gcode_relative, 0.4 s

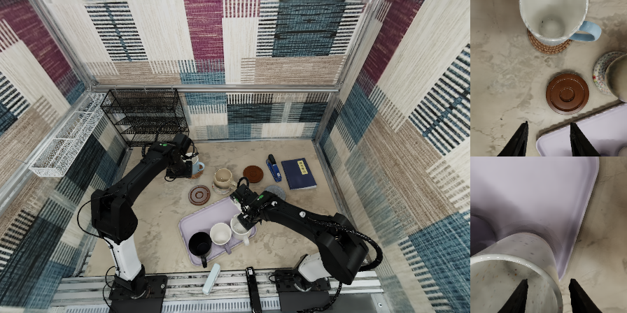R 218 -115 83, 19 13 -97, 64 -77 2, 43. L 399 159 166, 26 1 -97, 2 -100 -1, 43. Camera -103 -59 901, 63 -1 -78, -4 -100 -1

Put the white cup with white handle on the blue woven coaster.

T1 G91 G1 X-0.2 Y0.1 Z-0.7 A0.0 B-0.2 C0.0 S44.0
T2 G91 G1 X0.0 Y0.0 Z0.0 A0.0 B0.0 C0.0 S43.9
